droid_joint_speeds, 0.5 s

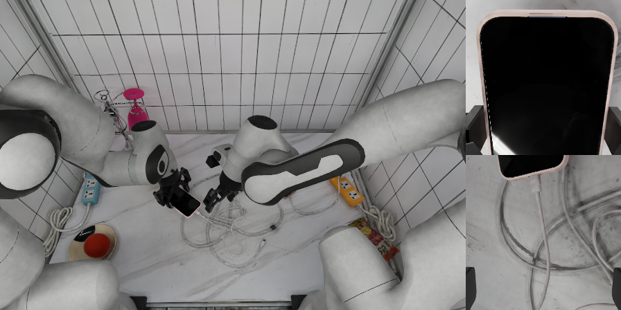R joints 108 -37 -79 -156 -27 149 -31, 289 -5 159, -15 35 -92, 61 -70 -37, 85. L joints 8 6 -27 -153 -16 153 -101, 366 148 68, -12 -14 -98, 78 -62 -1, 72. Camera -111 -49 892, 63 0 -78, -1 -100 -1

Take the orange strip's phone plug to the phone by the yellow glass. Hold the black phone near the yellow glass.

[0.01, 0.02, 0.00, 0.01, 0.02, 0.00, -0.01, 0.00, 0.09, -0.06, 0.09, -0.16, -0.02, 0.05, 0.43, 0.62]
